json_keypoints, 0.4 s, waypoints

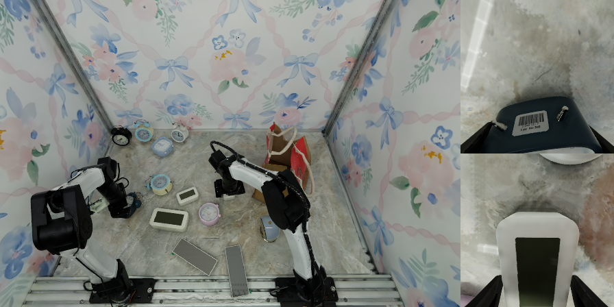R 353 -49 25, 10 2 -99, 18 -98 0, 71. L 291 381 30, 0 0 -100, 88 48 0, 86. Camera -115 -43 877, 63 -1 -78, -1 -100 1
{"right": {"points": [340.3, -51.2, 143.9, 344.5, -4.4, 24.5, 360.6, -93.5, 24.5]}, "left": {"points": [290.9, 380.8, 149.6, 337.3, 407.0, 29.7, 244.3, 355.7, 29.6]}}

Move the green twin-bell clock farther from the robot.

{"right": {"points": [339.5, -50.9, 143.8, 345.0, -3.5, 24.7, 360.8, -92.9, 24.4]}, "left": {"points": [293.3, 381.8, 150.1, 334.0, 403.8, 30.1, 253.9, 358.2, 30.0]}}
